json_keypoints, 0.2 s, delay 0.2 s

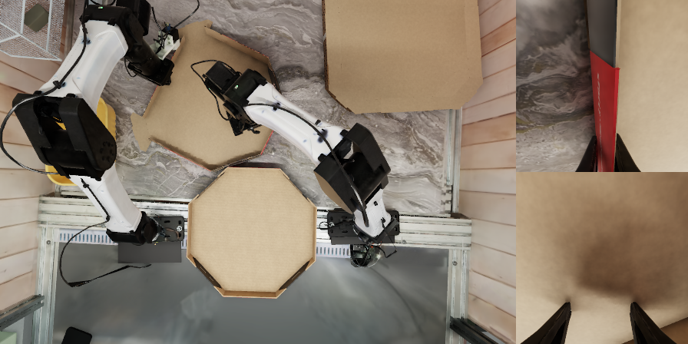R 296 7 16, -1 -1 -100, 36 -93 0, 59. L 422 248 17, -7 -6 -100, -47 -88 8, 15. Camera 139 -13 739, 2 0 -100, -3 -100 0
{"right": {"points": [296.6, 7.8, 135.6, 281.5, 43.9, 15.5, 309.5, -29.8, 15.7]}, "left": {"points": [429.4, 254.7, 136.4, 413.3, 232.3, 18.3, 429.8, 262.9, 15.4]}}

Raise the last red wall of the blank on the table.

{"right": {"points": [296.5, 11.1, 124.6, 281.5, 46.7, 4.1, 309.9, -28.0, 5.0]}, "left": {"points": [427.1, 252.7, 147.4, 420.6, 242.9, 27.5, 431.3, 263.2, 27.4]}}
